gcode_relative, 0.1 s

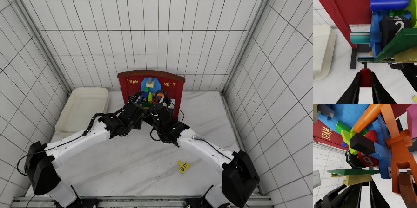R 365 -27 227, 76 42 -50, -8 -70 -71, 14. L 359 49 202, 72 -6 -69, -10 -99 -1, 23. Camera -120 -62 880, 64 0 -76, 0 -100 0

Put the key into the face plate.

T1 G91 G1 X0.0 Y0.0 Z0.0 A0.0 B0.0 C0.0 S0.0
T2 G91 G1 X1.6 Y-0.1 Z0.0 A0.0 B0.0 C0.0 S0.0
